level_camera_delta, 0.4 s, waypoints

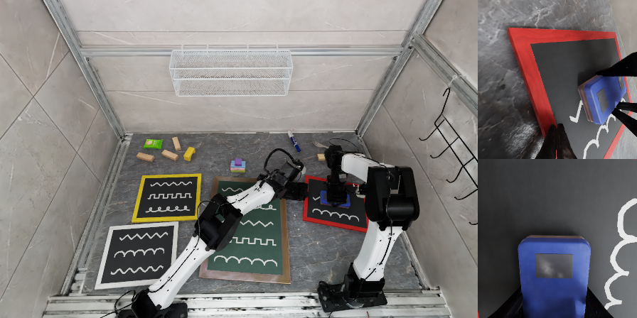R 388 875 494, 21 98 -3, -17 0 -99, 55. L 275 877 511, 73 66 18, 66 -61 -44, 0. Camera 898, 1 78 62, 100 -1 0

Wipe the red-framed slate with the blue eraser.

R466516500495504501483 L495513495497499504500
